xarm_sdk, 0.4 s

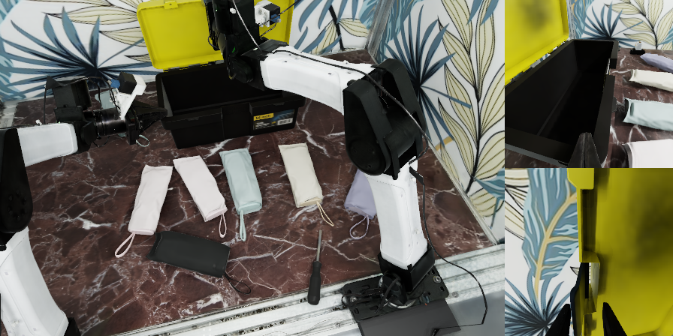R 593 -76 307, 99 3 -10, -10 -2 -99, 30. L 466 90 145, 25 -93 -26, -97 -25 -3, 0. Camera -104 8 722, 54 -12 -83, -23 -97 0
right.set_servo_cartesian([592.6, -75.9, 307.3, -95.7, -1.2, -88.2])
right.set_gripper_position(271)
left.set_servo_cartesian([466.4, 89.9, 144.5, -173.8, -75.1, -81.6])
left.set_gripper_position(0)

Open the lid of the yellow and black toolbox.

right.set_servo_cartesian([528.9, -77.5, 314.3, -95.2, -2.6, -86.7])
right.set_gripper_position(408)
left.set_servo_cartesian([462.1, 102.6, 153.9, -183.0, -73.2, -72.1])
left.set_gripper_position(4)
